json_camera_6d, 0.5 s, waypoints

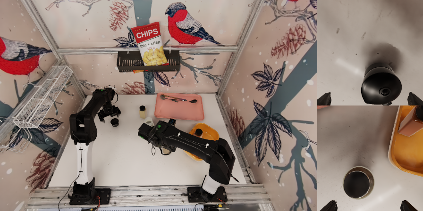R 55 195 778, 30 25 92, 88 30 -37, 70. L -331 93 995, -8 65 75, 84 -36 40, 86. Camera 883, -1 -65 -76
{"right": {"position": [0.055, 0.195, 0.778], "rotation": [0.371, -0.920, 0.130, 0.879, 0.302, -0.369], "gripper": 0.070}, "left": {"position": [-0.331, 0.093, 0.995], "rotation": [-0.534, -0.667, 0.520, 0.842, -0.361, 0.401], "gripper": 0.086}}

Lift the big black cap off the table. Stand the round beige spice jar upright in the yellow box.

{"right": {"position": [0.055, 0.195, 0.778], "rotation": [0.371, -0.919, 0.130, 0.879, 0.302, -0.369], "gripper": 0.071}, "left": {"position": [-0.317, 0.089, 0.991], "rotation": [-0.515, -0.650, 0.558, 0.857, -0.392, 0.334], "gripper": 0.087}}
